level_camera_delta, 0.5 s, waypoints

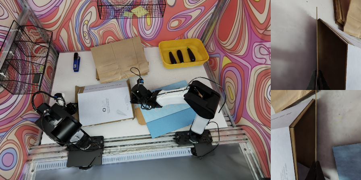R -13 867 448, -46 75 48, 88 44 16, 2. L -363 872 397, 28 60 75, 80 -58 16, 2. Camera 918, 0 87 50, 100 0 0

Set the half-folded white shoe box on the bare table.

R499506498499499499498 L498507494495499505499
